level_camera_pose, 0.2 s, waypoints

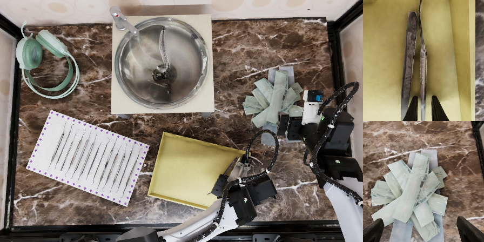R 333 771 122, -1 78 63, 100 -1 2, 94. L 136 868 -97, 3 100 8, 88 1 -47, 16. Camera 885, -2 99 13, 100 2 0
R583693281499578563600499502094 L534717226503600508588501453016

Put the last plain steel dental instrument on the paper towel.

L534717226503600508588501453015
